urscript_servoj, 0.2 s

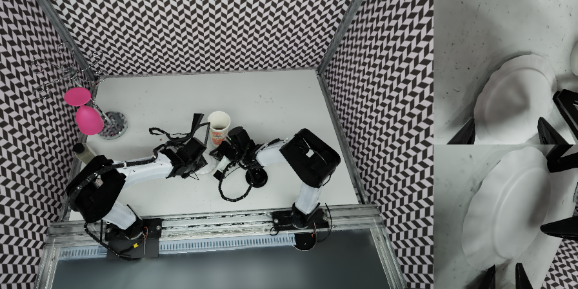R joints 39 103 39 20 -22 -110, 278 -2 17, 29 70 -65, 24 61 76, 17. L joints -49 88 43 -19 -9 -73, 235 75 30, 38 -21 -90, 38 -85 36, 61. Camera -146 15 927, 46 -3 -89, -6 -100 0
servoj([0.6769, 1.8026, 0.6824, 0.3556, -0.3784, -1.9263]) # right
rq_move(210) # right
servoj([-0.8556, 1.5378, 0.7429, -0.3276, -0.1592, -1.2817]) # left
rq_move(90) # left

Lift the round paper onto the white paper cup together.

servoj([0.6958, 1.8099, 0.6990, 0.3276, -0.4024, -1.9249]) # right
rq_move(209) # right
servoj([-0.7923, 1.4457, 0.6536, -0.1141, -0.0733, -1.2999]) # left
rq_move(107) # left
